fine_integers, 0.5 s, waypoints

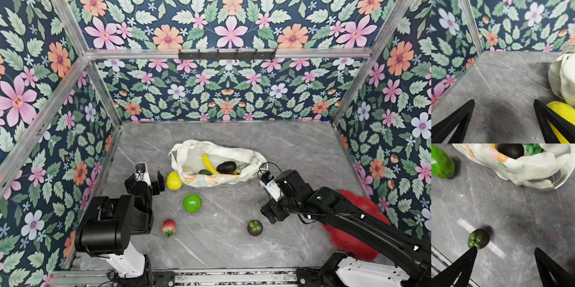R 222 -136 125, 40 28 -88, 60 -80 2, 89. L 372 346 86, 94 18 -28, 17 -98 -7, 95. Camera -115 69 882, 63 -1 -78, -2 -100 0
22201,-13574,12457,-27637,-9244,-7227,8940,37230,34573,8610,-23943,-1386,-17752,9500

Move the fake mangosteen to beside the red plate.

16368,-9025,7276,-27821,-12364,-2549,8852,37231,34573,8612,-23942,-1386,-17753,9500
